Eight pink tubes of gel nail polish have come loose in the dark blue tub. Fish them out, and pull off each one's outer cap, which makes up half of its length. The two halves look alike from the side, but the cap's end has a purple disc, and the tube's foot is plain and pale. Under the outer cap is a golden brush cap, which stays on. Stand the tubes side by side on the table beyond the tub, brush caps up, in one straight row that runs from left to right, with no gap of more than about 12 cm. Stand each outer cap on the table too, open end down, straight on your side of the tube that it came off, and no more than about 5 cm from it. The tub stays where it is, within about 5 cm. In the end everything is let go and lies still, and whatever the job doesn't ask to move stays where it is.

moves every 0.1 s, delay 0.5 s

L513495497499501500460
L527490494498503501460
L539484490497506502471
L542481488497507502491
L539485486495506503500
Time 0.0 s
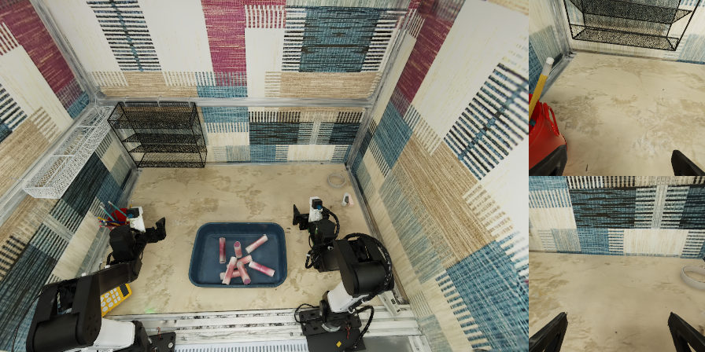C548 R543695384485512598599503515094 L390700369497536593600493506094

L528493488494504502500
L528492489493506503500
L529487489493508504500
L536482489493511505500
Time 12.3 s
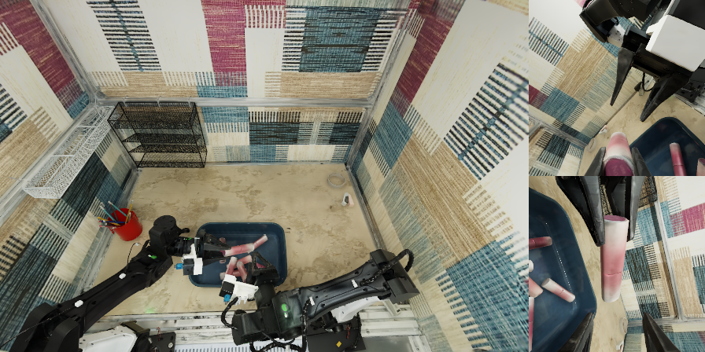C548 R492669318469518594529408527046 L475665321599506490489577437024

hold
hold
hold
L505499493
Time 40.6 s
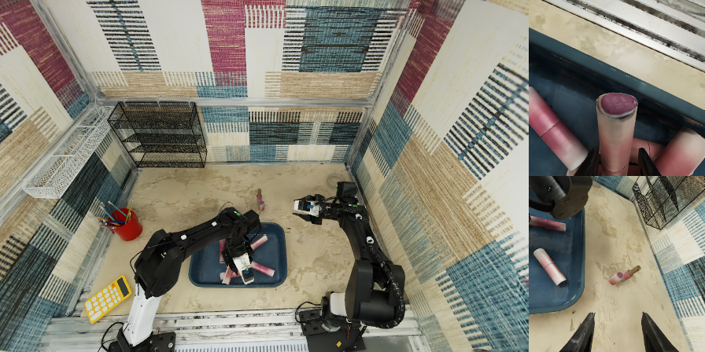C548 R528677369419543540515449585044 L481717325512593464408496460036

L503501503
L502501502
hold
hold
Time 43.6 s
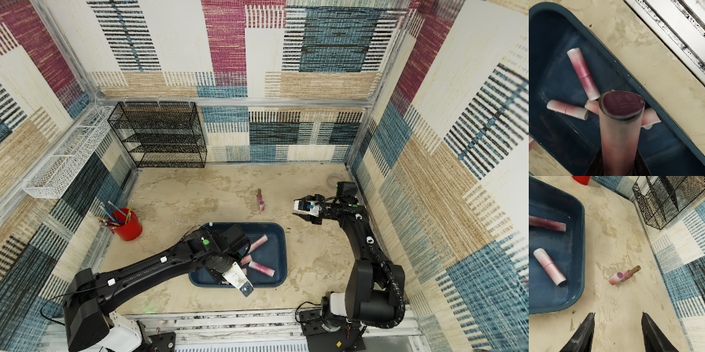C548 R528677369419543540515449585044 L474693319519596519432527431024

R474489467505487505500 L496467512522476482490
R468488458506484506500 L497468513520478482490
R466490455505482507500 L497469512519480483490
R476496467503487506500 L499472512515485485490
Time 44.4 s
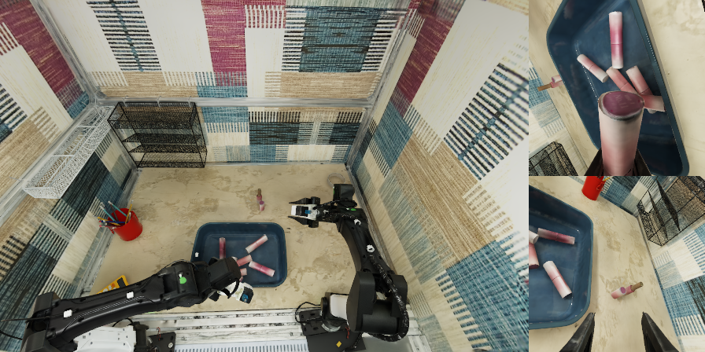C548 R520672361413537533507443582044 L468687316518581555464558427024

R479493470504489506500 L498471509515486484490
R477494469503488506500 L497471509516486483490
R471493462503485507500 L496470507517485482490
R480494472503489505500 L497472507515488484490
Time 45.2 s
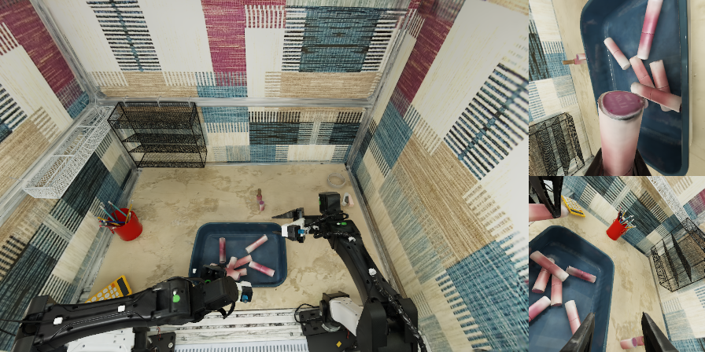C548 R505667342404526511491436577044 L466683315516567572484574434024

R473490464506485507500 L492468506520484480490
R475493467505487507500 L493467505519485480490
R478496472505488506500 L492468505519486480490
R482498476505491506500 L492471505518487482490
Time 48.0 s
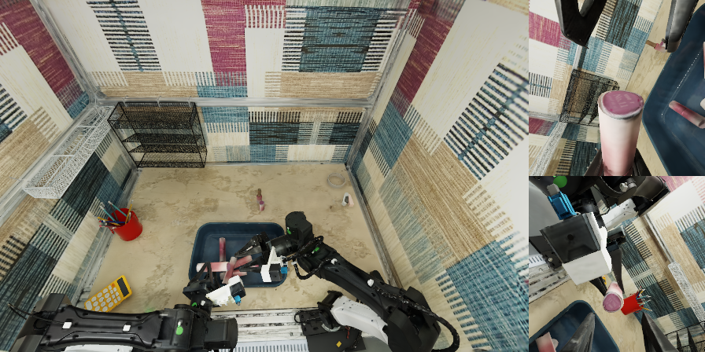C548 R481661312406508468475421555044 L460669313504518598534592482024

L501503500
L501503500
L501503500
L501503500
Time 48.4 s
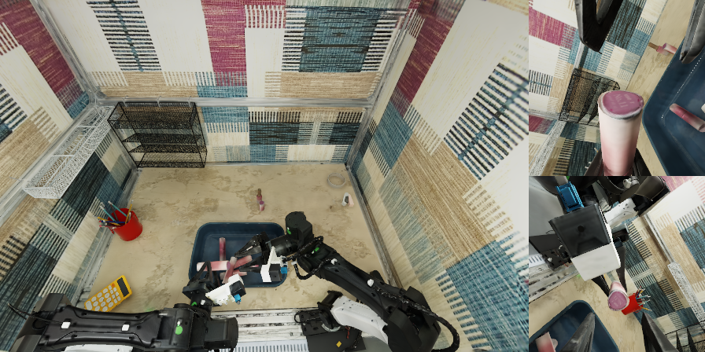C548 R481661312406508468475421555044 L460668313503518598536592482024

L501502500
hold
hold
hold
R494502498499496501500
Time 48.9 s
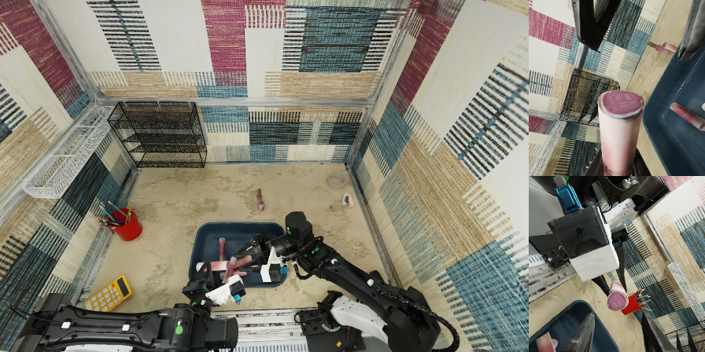C548 R481661312406508468475421555044 L460668313503518598535592482024

R488504496498493503500
R483505496498493503500
R484501496500495504500
R486495497502497505500
R489493498502498505500
R491494501502500504500
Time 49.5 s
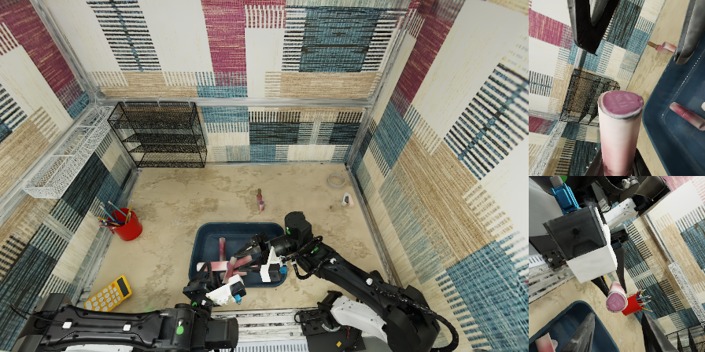C548 R479663312406508466473422556044 L460668313503518598534592482024

R491496502501501503500
R491496502501501502500
R490498502
R491497503
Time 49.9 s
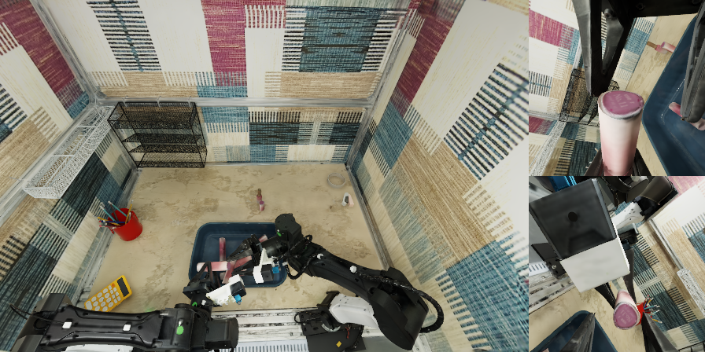C548 R474665310409505459471422556044 L460668313503518598534592481024

R493495503502502502500
R495493504502502503500
R497492504502502503500
R497493504502502502500
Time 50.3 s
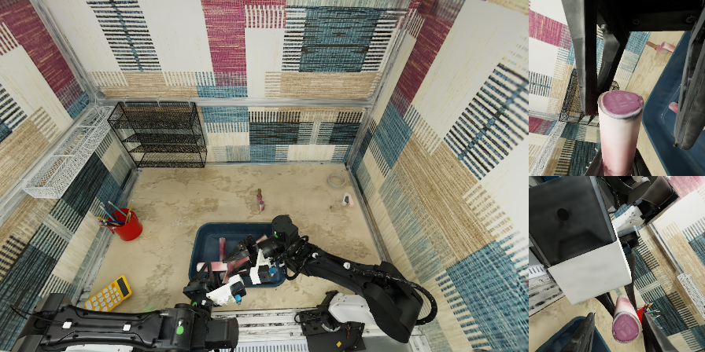C548 R472666309409504458470422556044 L460668313503518598534592481024

R498494503
R498495503
R498495503
R499495502
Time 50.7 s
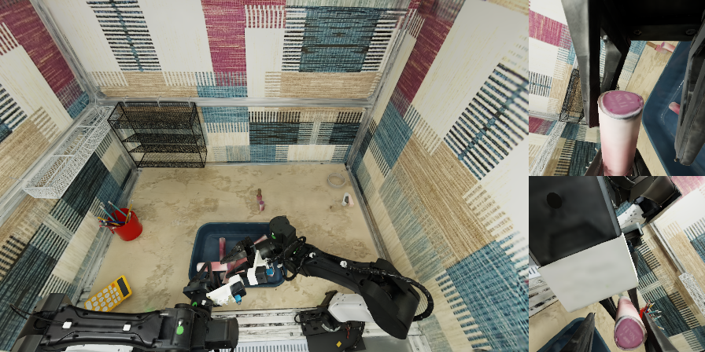C548 R471666309409504458471422556044 L460668313503519598534592481024

R499495502
R499495501
R500496501
R500498500
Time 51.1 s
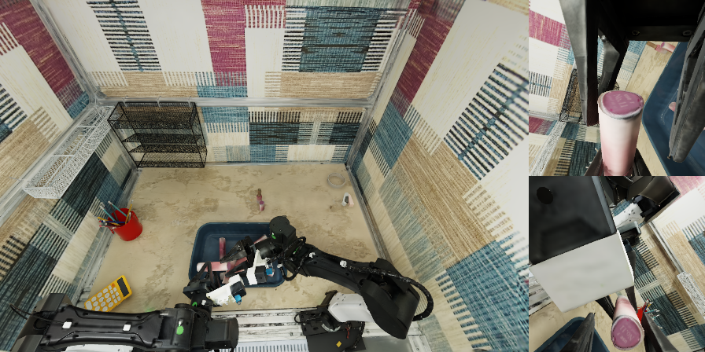C548 R471666309409504460472422556044 L460668313503519598534592481024

hold
hold
R500500500500500500460
R500500500500500500460
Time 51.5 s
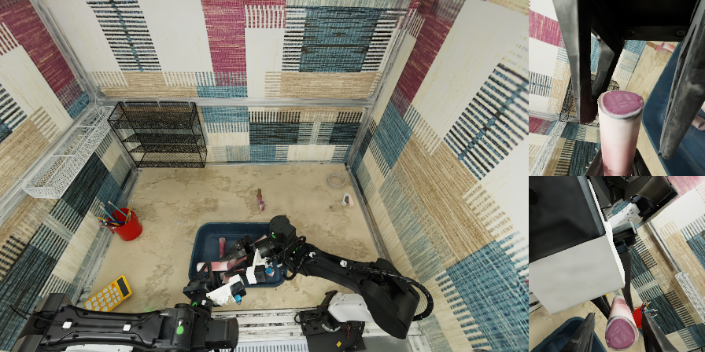C548 R470665310408504460473421555044 L460668313503519598534592481024

R500500500500500500477
R500500500500500500477
R500500500500500500477
hold
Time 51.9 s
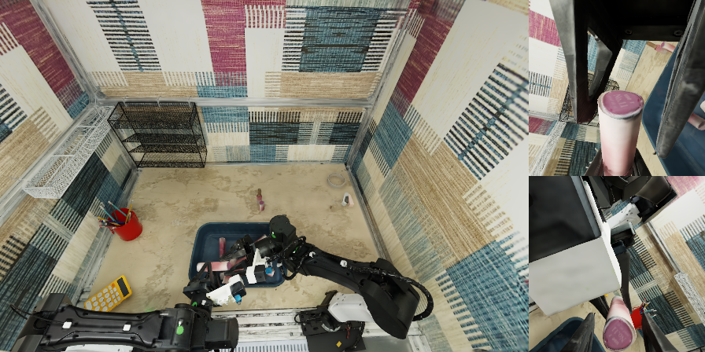C548 R470664310408504460473421555024 L460668313503519598534592481024

hold
L500500500500500500519
L500500500500500500519
L500500500500500500517
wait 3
L497502501
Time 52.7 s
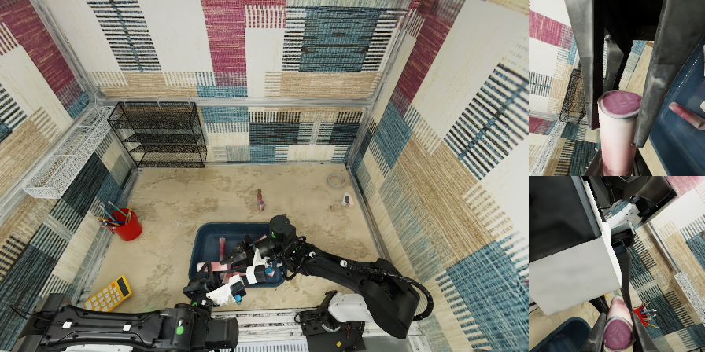C548 R470665310408504460473421555024 L460668313503518598534592481041

L494503502
L493504503
L492504502
L494504502
L497504501
L497505500
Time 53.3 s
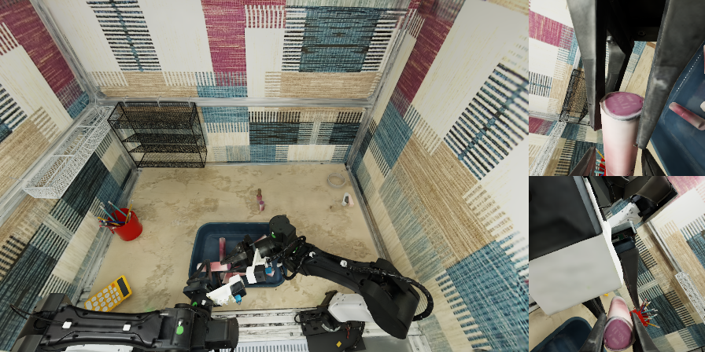C548 R470665310408504460472422556024 L460668313504518598534592481041

L496504500
L496504500
L496504500
L498502500
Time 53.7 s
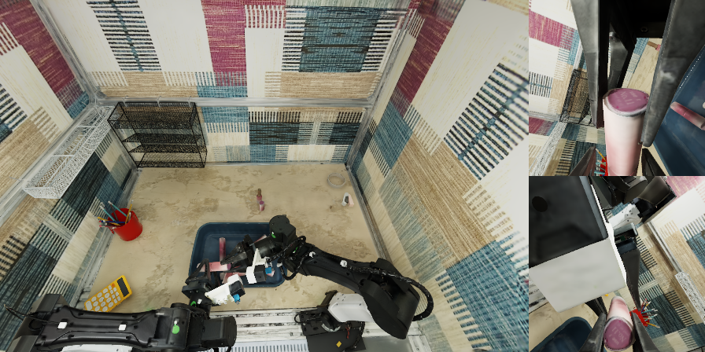C548 R470665310408504460472422556024 L459668314504518598534592482041

hold
hold
hold
L500501500500500499460
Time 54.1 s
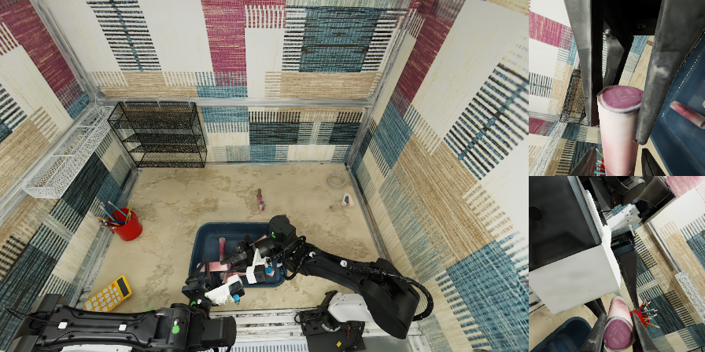C548 R470665310408504460473421555024 L459669314504518598533593482041

L500500500500500499460
L500500500500500500477
L500500500500500500478
L500500500500500501477
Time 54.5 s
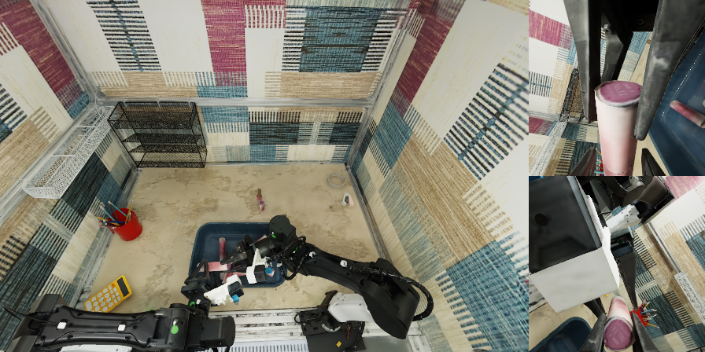C548 R470664310408504460473421555024 L458669314504518598534592482041

hold
hold
R506498499 L494503501499499501490
R511496498 L488505502499497501490
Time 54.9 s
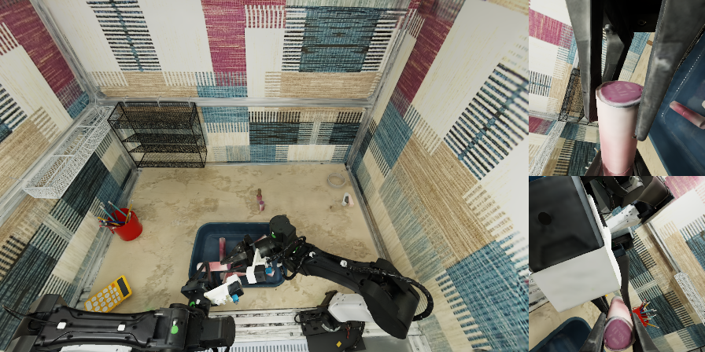C548 R470664310408504460473421555024 L459669314504518598535592482024

R517493498 L481508502498496502490
R521492496 L475510503498495504490
R524490495 L470510504499494507490
R523490495502498502490 L469508504500494510490
R517497496 L479507501500497507490
R513504498 L485508500499499507490
R512508502497498497490 L487505500500500504490
